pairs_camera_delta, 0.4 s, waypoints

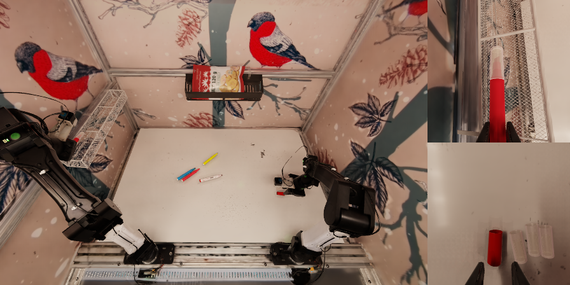R 363 244 878, -32 53 78, 7 -81 58, 27. L -507 19 602, -29 5 96, 92 29 26, 14. Camera 874, 1 -64 -77

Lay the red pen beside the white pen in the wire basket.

R: position x=+0 y=+0 z=+1 rotation rx=+0.0 ry=+0.3 rz=+0.3 grip=+1 | L: position x=-5 y=+0 z=+26 rotation rx=-7.4 ry=-1.0 rz=+1.5 grip=-14
